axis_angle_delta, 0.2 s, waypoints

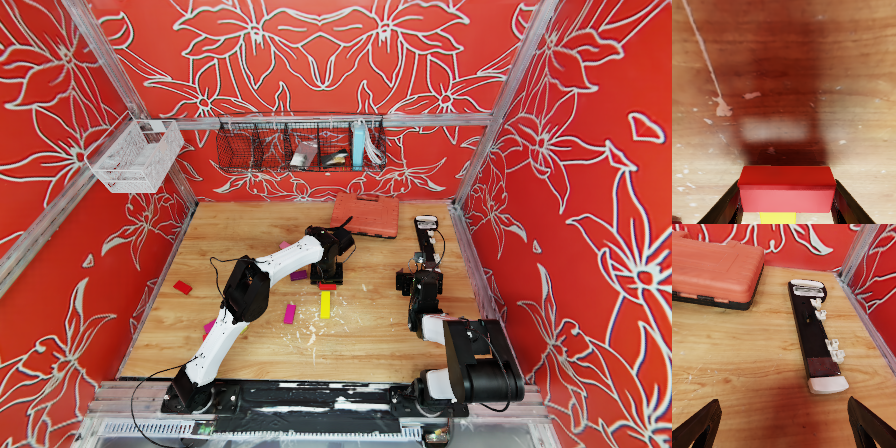R 353 -324 86, 88 -17 -44, -11 -98 15, 93. L 340 -28 26, -1 0 -100, 0 -100 0, 58. Camera -121 -82 899, 64 3 -77, 1 -100 -2

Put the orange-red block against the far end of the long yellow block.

right position: 0.0 0.0 0.0; gripper: 9.3
left position: -0.2 -0.5 -0.4; rotation: -0.05 -1.00 -0.06 0.5; gripper: 4.5
